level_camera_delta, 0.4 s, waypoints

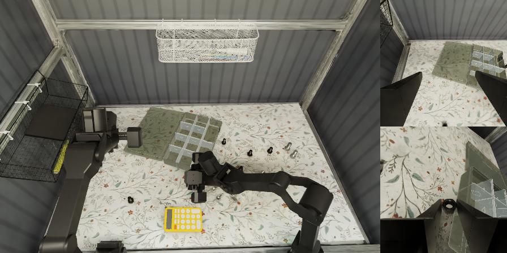R -11 830 418, -65 66 38, 3 -48 88, 21. L -242 595 459, 0 65 76, 100 -1 1, 86. Camera 887, 0 77 63, 100 0 0

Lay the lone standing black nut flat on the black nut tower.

R531489484475520536496 L500500500500500500500
